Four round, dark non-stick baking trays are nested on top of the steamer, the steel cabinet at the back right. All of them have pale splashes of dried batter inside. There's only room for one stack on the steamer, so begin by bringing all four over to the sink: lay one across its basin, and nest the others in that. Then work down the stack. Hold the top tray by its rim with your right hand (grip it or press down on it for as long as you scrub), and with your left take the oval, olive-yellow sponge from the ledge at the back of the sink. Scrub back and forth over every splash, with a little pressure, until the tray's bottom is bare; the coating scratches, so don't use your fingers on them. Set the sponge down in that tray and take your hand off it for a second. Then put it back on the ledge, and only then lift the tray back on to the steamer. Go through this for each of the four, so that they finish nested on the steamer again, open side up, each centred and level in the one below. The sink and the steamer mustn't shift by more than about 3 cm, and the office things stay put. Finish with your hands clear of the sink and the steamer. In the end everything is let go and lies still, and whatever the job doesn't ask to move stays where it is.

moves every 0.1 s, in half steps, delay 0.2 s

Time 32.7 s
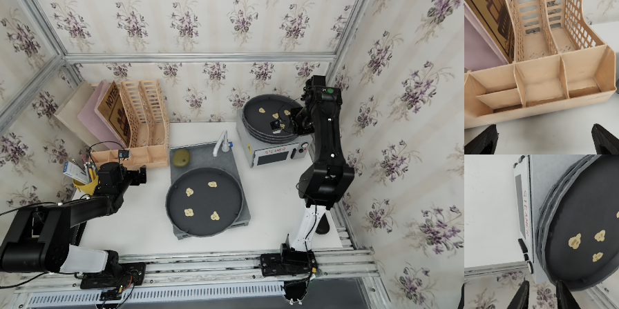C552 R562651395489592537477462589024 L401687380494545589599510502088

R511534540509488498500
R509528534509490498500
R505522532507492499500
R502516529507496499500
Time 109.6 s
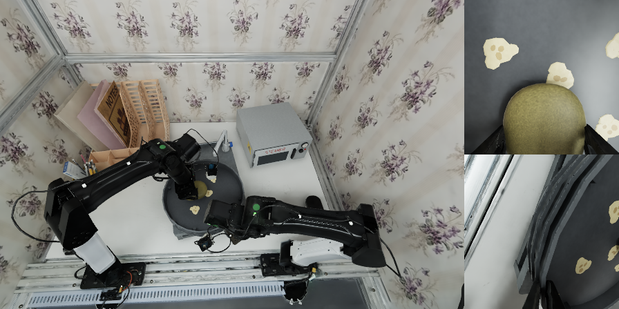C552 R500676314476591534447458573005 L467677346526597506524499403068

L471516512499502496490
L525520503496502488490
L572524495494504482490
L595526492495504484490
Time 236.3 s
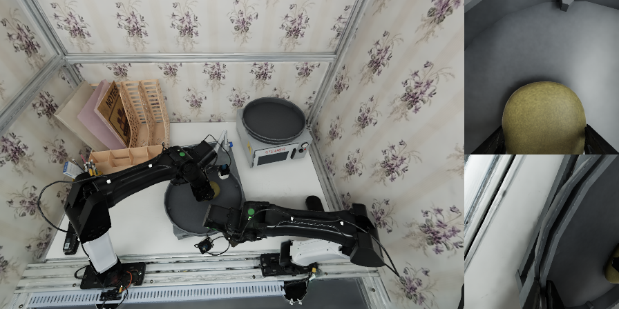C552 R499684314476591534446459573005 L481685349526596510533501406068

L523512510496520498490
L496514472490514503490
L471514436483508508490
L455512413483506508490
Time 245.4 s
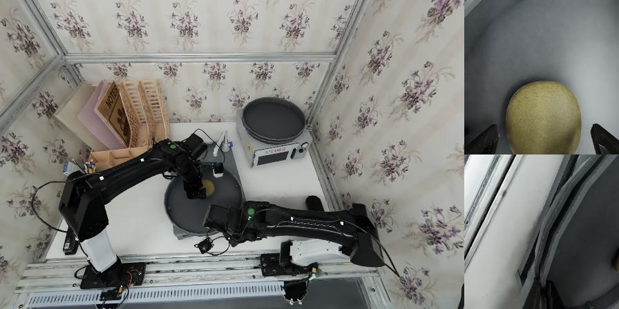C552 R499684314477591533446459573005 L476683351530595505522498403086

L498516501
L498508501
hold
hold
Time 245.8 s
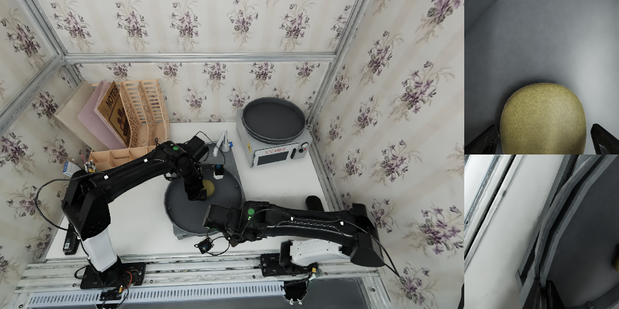C552 R499684314477591533446459573005 L476686351528596504524497403086

hold
hold
L499500498500500500460
L499498498500500500460
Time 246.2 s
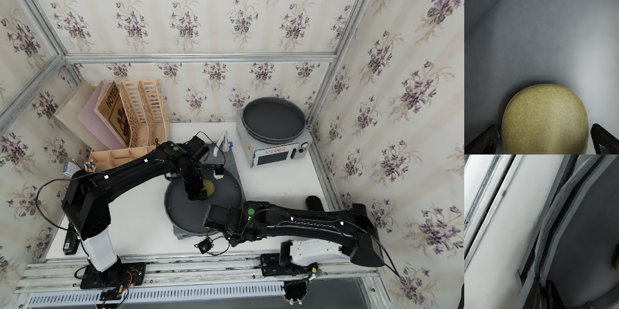C552 R499684314477591533446459573005 L476686351528596505524498403086

L500498500500500500460
L500498500500500500460
L500498500500500500460
L500498500500500500460
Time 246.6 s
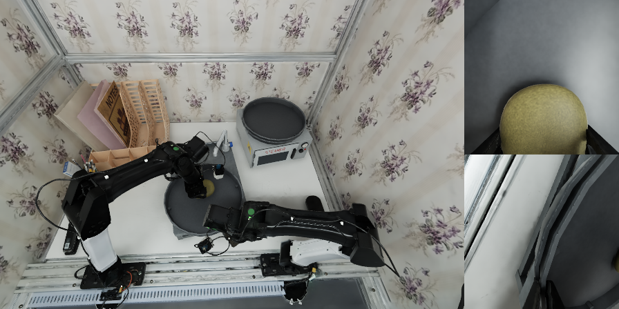C552 R499684314477591533446459573005 L476686351528596505524498403068

L500472500
L500448500
L493418511500494500490
L488402520500488500490
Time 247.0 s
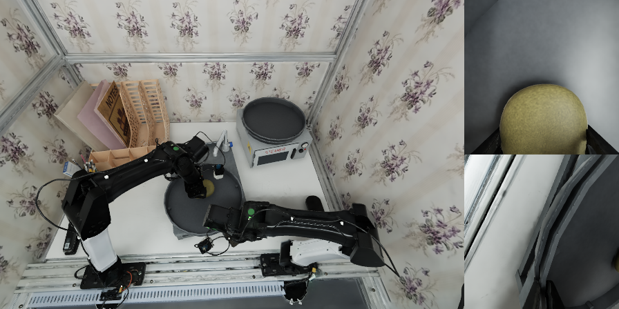C552 R499684314477591533446459573005 L476682351528596505524498403068

L475428527498472501490
L463462531495460504490
L452492540492448506490
L452496550495444504490
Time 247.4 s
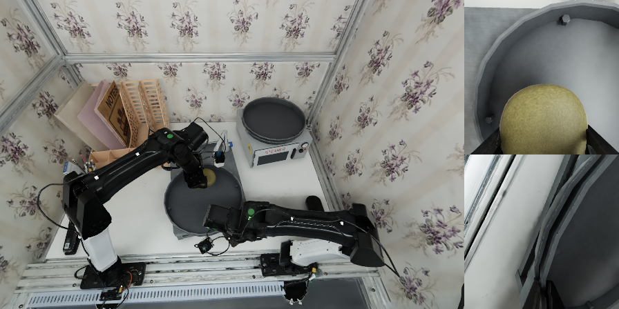C552 R499684314477591533446459573005 L475671355529595510535499406068

L457494559498442501490
L458490563502442499490
L460490566503442498490
L460490566503442498490
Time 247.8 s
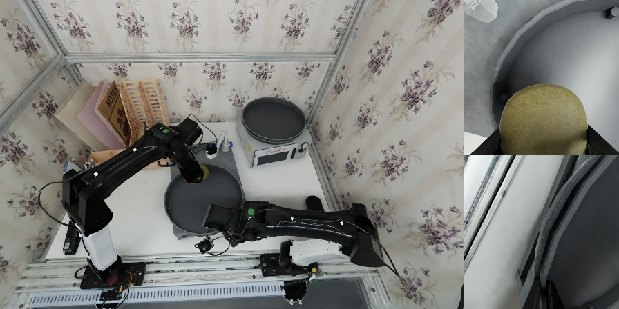C552 R499684314477591533446459573005 L470672362524596514556498417068

L462490568506442498490
L463488569506442498490
L463488569506440498490
L461488571506440498490
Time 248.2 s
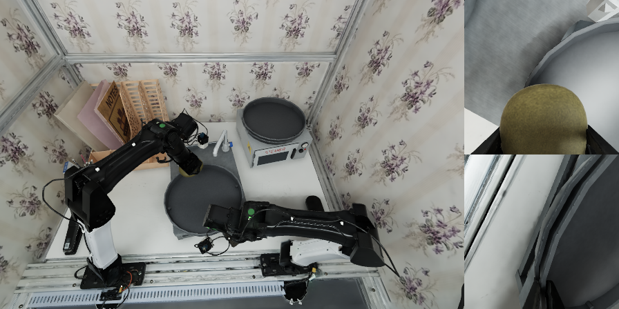C552 R499684314477591533446459573005 L464672371518596520578498438068

L457490569506440498490
L455492566504440499490
L452492562503440500490
L452492562503440500490
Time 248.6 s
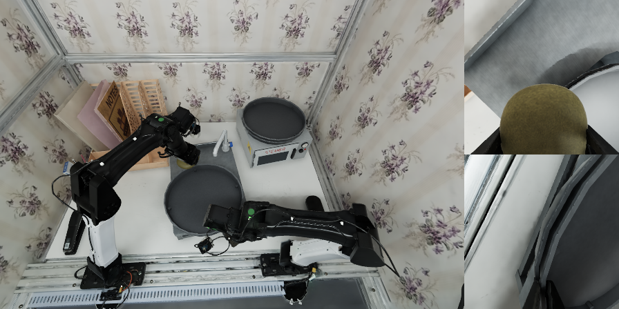C552 R499684314477591533446459573005 L460672380514596526591498459068

L453500554503440500490
L454506548501440502490
L460534536500454503490
L466552531498466504490
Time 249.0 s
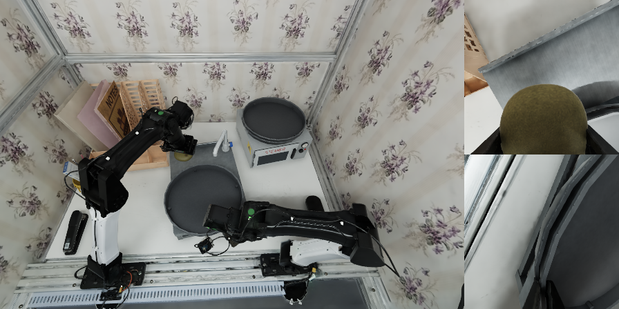C552 R499684314477591533446459573005 L455672388507595529599498485068

L470562526498478504490
L477546526500486503490
L483540523501490502490
L488532520504492502490
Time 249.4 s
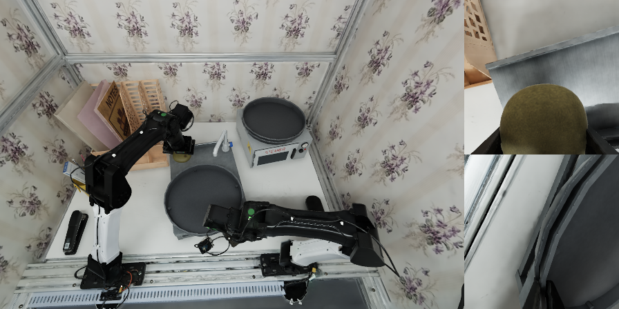C552 R499684314477591533446459573005 L452681390502597526600499497068

L488534514504494502490
L488532514
L489524516506496501490
L491510517506496501490
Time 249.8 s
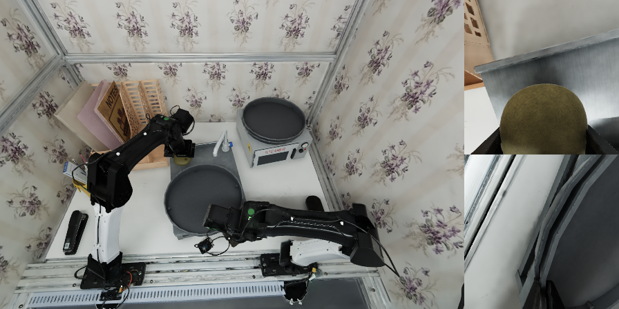C552 R499684314477591533446459573005 L452687390501597525600499499068

L489508516506496501490
L489510516506496501490
L488516514
L489516511
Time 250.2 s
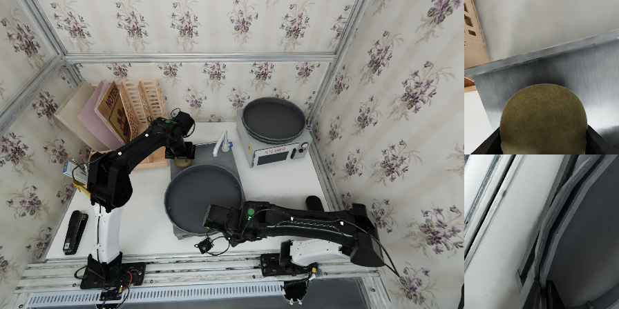C552 R499684314477591533446459573005 L452689391501597526600499499068

L487508513
L487504513
L489500511
L487500510
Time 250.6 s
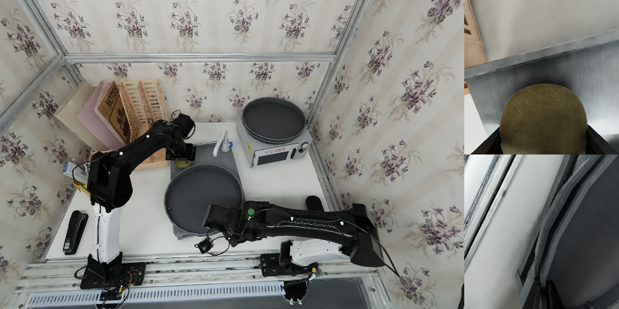C552 R499684314477591533446459573005 L452691391501597526600499499068

L486500508
L486500508
L486500508
L488500507
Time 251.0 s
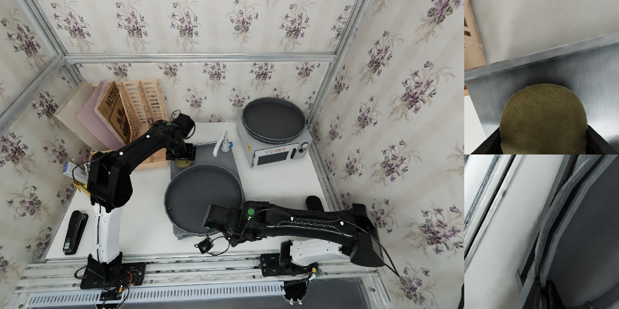C552 R499684314477591533446459573005 L452691392502596527600498500068

L490500503
L493500501
L495502496
L498502497
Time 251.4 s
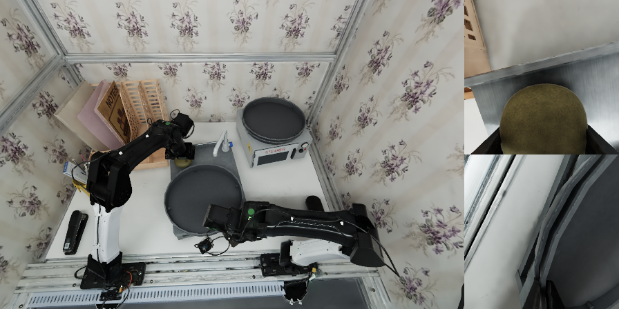C552 R499684314477591533446459573005 L451691393501596528600499501068

L499500496
L499500496
L499500496
L499500496
L499500496
L499500496
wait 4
L500500497497502500520
L500500497497502500520
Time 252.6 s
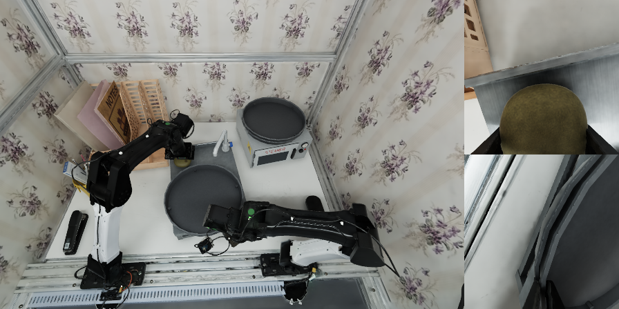C552 R499684314477591533446459573005 L450691393500596528600500501068

L500500497499502498518
L506498505
L509496508
L510494510505502496500
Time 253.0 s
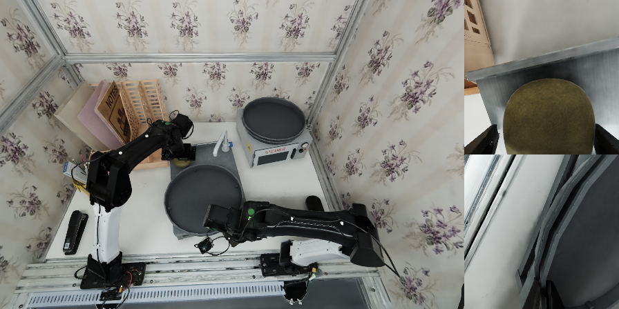C552 R499684314477591533446459573005 L449692391499597525600501501087

L510476503505502496500
L509458498
L505424486
L504394476
L482384464508502497500
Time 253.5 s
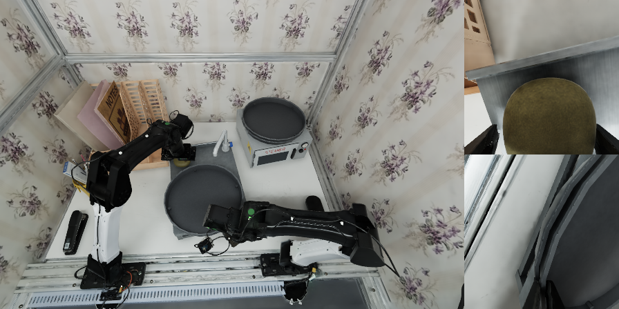C552 R499684314477591533446459573005 L449690391499597525600501501087

L458386452510502497500
L448416452512502499500
L449448464507502499500
L463478478
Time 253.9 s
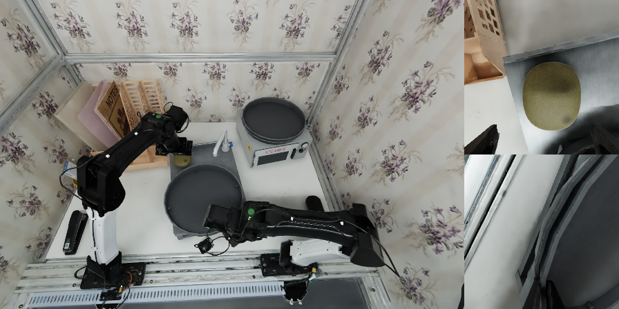C552 R499684314477591533446459573005 L445675386500595530600499502087

L477490490504504502500
L483492491506504501500
L485480494509504498500
L486470498512502496500
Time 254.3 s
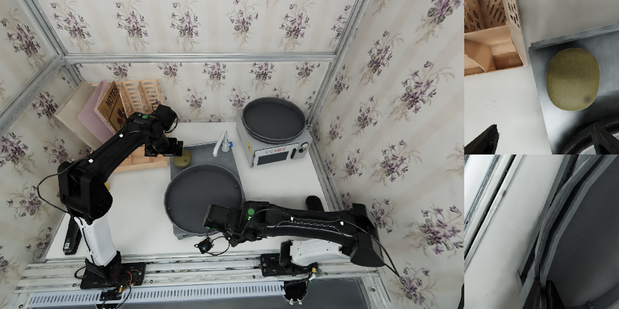C552 R499684314477591533446459573005 L439675383498596528600501502087

L486468501512502496500
L487474500510502497500
L494480499509504498500
L500482500508504497500
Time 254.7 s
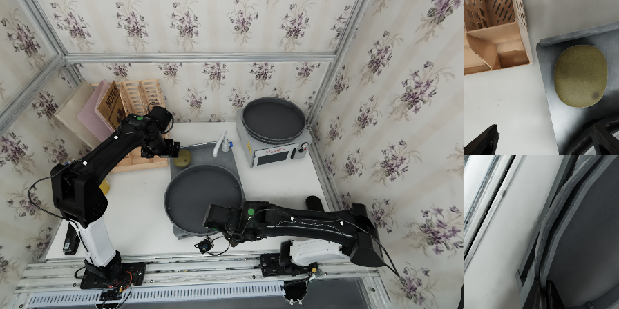C552 R499684314477591533446459573005 L436673382499595531600501502087

L501482502508504497500
L502480503508502497500
L502480503508502497500
L504480502508502497500
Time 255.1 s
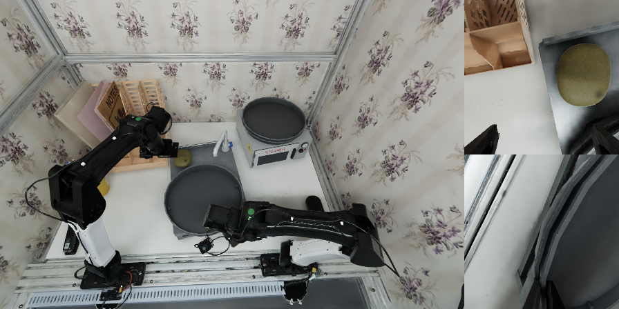C552 R499684314477591533446459573005 L436673382499595531600501502087

L504482502508502497500
L503488500
hold
hold
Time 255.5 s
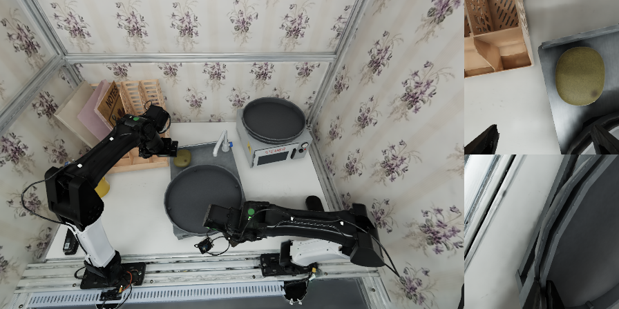C552 R499684314477591533446459573005 L436670382501594534600499501087

L500506500
L500504500
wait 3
R498494501
R497488502
R495476504
R491468505
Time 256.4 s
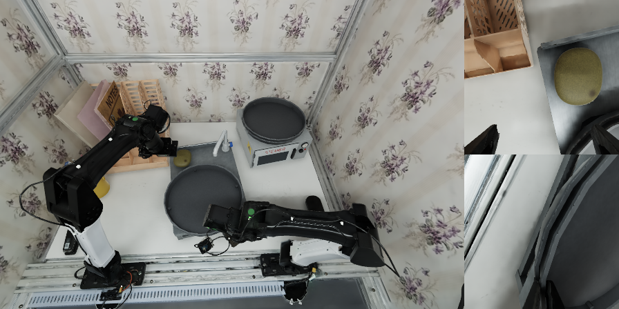C552 R499683314477591533446459573005 L436670382501594534600499501087

R488460507
R485458509
R487466510
R492478509
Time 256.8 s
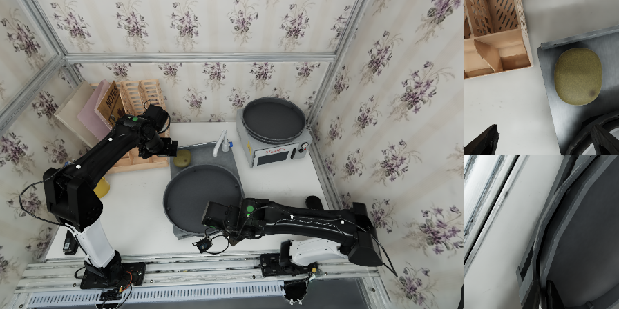C552 R498679314477592531445461574005 L436670382501594534600499501087

R497488510
R497490510
R495490509505502504495
R492490509505502504495
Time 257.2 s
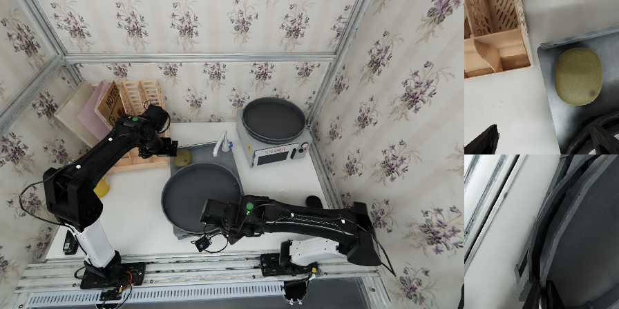C552 R498678314478592531444462574005 L436670382501594534600499501087

R493492508505502504495
R495492506
R496496505
R496496505
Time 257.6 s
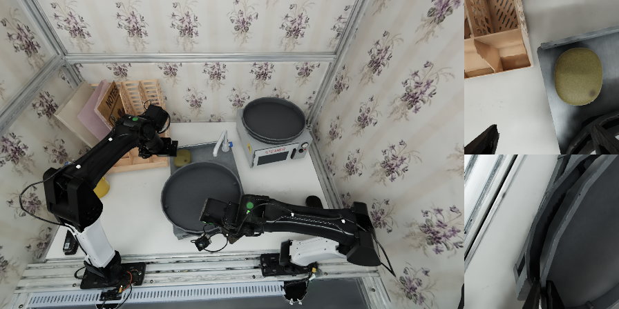C552 R497677314477592532445461574005 L436670382501594534600499501087

R495496504
R496498501
R496498501
hold
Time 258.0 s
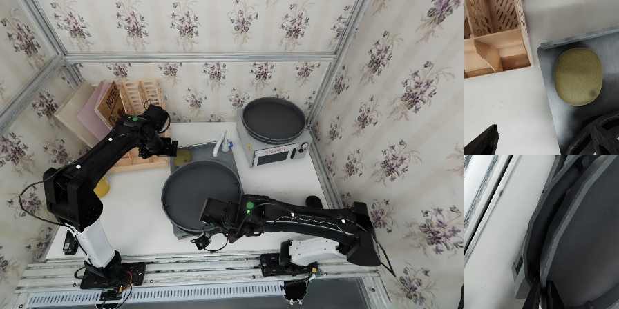C552 R497677315477592533445460573005 L436670382501594534600499501087

hold
hold
hold
hold
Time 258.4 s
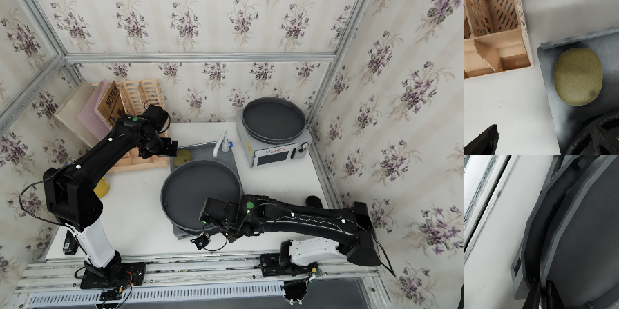C552 R497677315477591534446459573005 L436670382501594534600499501087

R500494487
R499486476
R497472457
R500464444
R503446442501502494495
R509434447502504493495
R521408471508504494495
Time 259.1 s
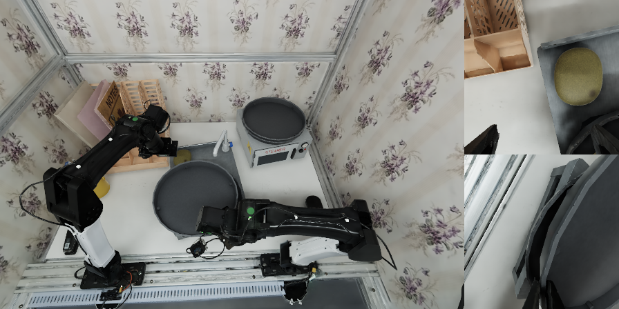C552 R492668305471590533445456571005 L436671382501594534600499501087

R532390495512502496495
R557396537512506493495
R573412568513508490495
R585458583511510484495
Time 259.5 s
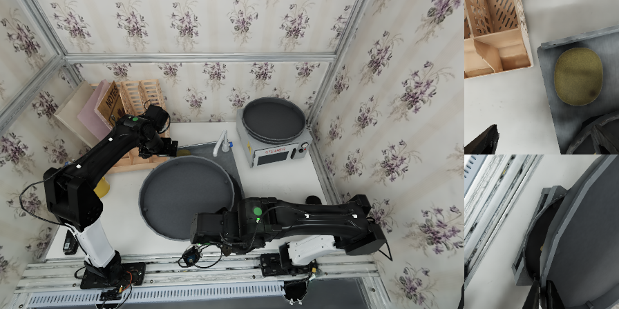C552 R492648304464586535449450570005 L436671382501594534600499501087

R588486584506510482495
R581500571502504483495
R553508542499498486495
R544514537496494488495
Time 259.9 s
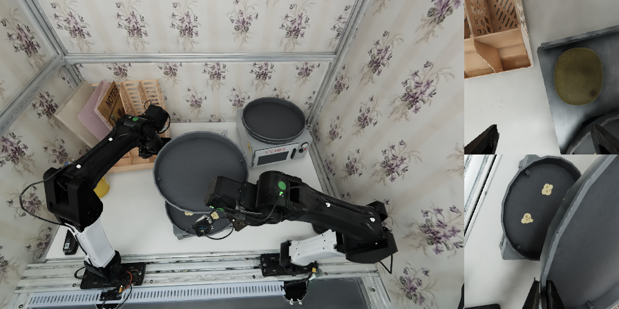C552 R504643320472586544456448574005 L436671382501594534600499501087

R542516541494494489495
R551516556492500493495
R535512539495498496495
R525512536496494498495
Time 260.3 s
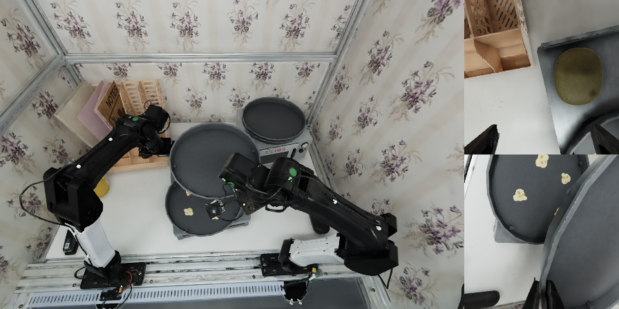C552 R511643328478587544458451576005 L436671382501594534600499501087

R525512542496492501495
R534512560496498501495
R524512544
R515512542496492501495
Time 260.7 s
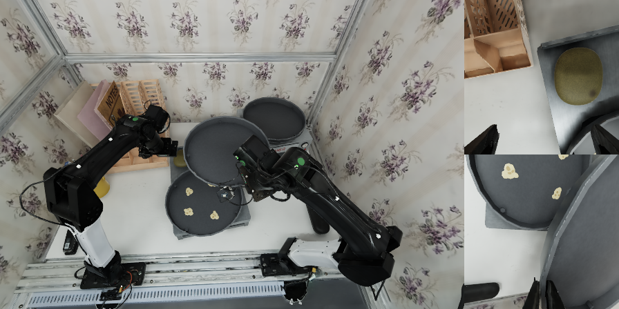C552 R520643338482587545463451579005 L436671382501594534600499501087

R514512550494492502495
R523512566492496503495
R515506552495496504495
R509498551499494506495
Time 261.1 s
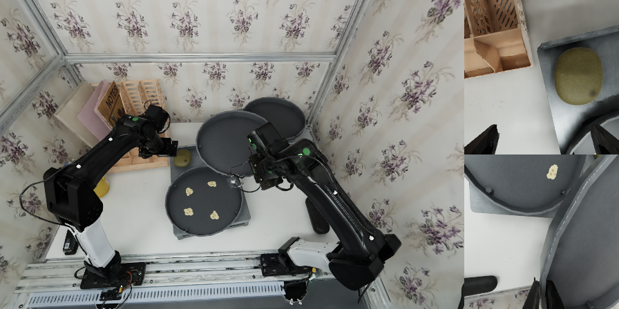C552 R526645346486589544465454582005 L436671382501594534600499501087

R512494554501494507495
R520496568499498508495
R513500556499498508495
R512500554499496508495
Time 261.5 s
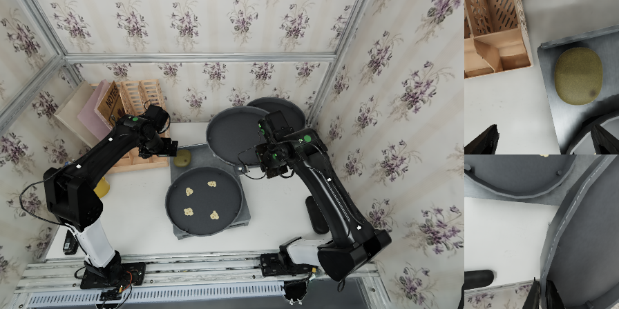C552 R531645355488589544469455584005 L436671382501594534600499501087

R514498557499496508495
R520496571500498510495
R516500556501498507495
R513502556501498507495
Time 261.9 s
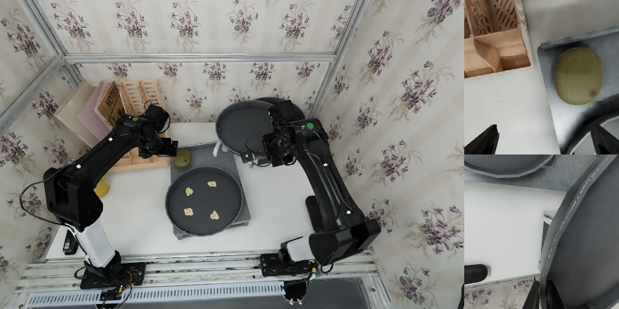C552 R537644365490589544473456585005 L436671382501594534600499501087

R514500557499498508495
R522496571500500510495
R517500555499500508495
R516504553499500508495
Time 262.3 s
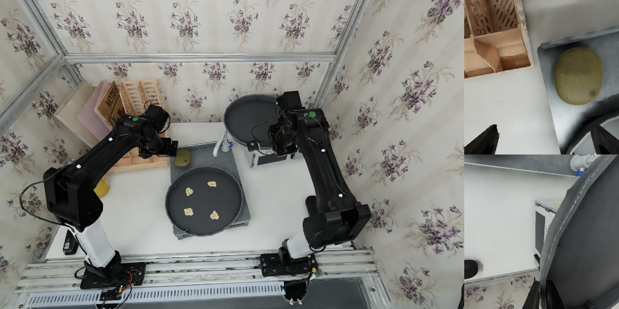C552 R543644375493589544477455586005 L436671382501594534600499501087

R516502556499498508495
R524500570499500508495
R518506552496500508495
R520514548495502509495
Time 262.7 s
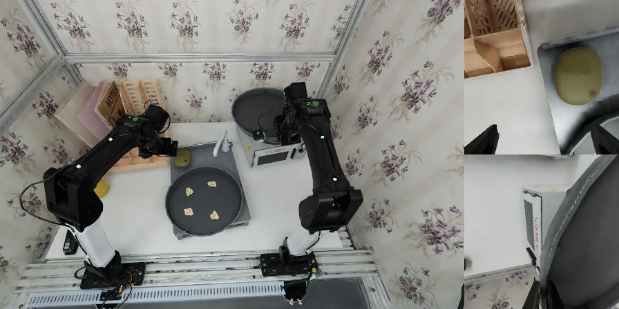C552 R549644385495589546480454587005 L436671382501594534600499501087

R518516546493500508495
R521514557495502509495
R516516546495500509495
R506534524492498509495
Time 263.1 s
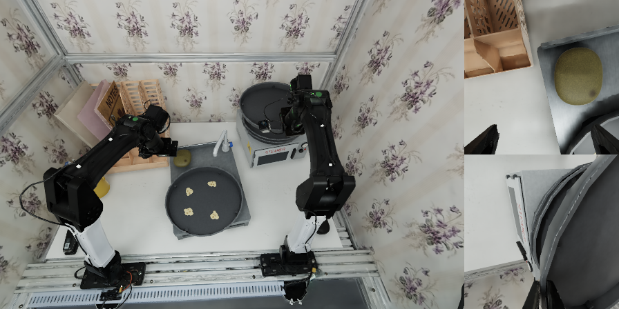C552 R555644397498588547485454587005 L436671382501594534600499501087

R495544506489496509495
R488548501492494509495
R489548506492494509495
R489540509496494508495
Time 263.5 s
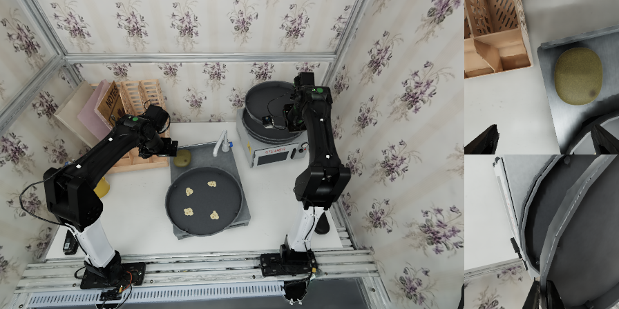C552 R558648399499590544487456589005 L436671382501594534600499501087

R490526510499494508495
R490528510499496508495
R491528507499496508495
R492530506497496510495
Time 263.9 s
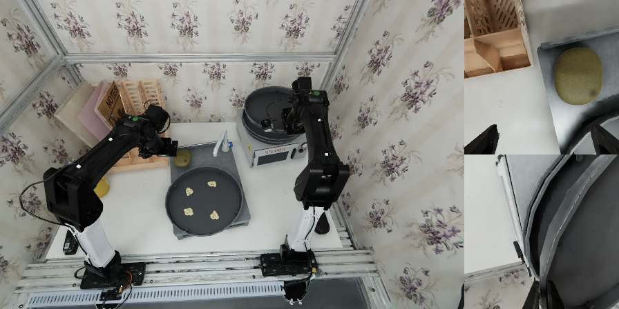C552 R558653400499591542487458590005 L436671382501594534600499501087

R491528505496496508495
R490518503499496508495
R488516501499494508495
R487516500497494510495
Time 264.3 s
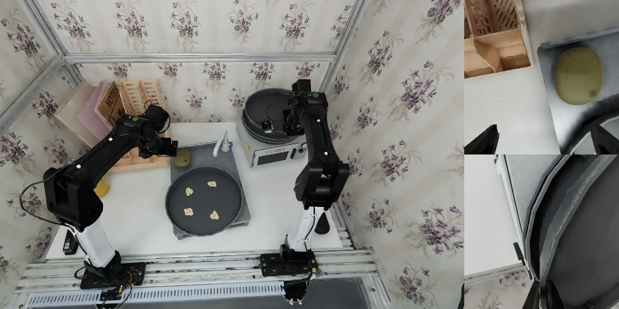C552 R558654400499591542488458590005 L436671382501594534600499501087

R489514499497494510495
R487512500497494510495
R487512500499494508495
R486512498498494507495
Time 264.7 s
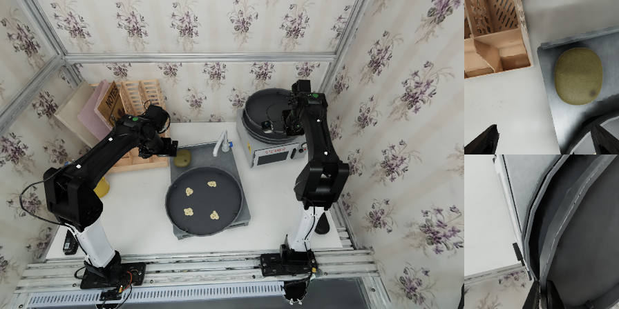C552 R558655400499591542488458590005 L436671382501594534600499501087

R489508499498496507495
R493500498
R496498498
hold
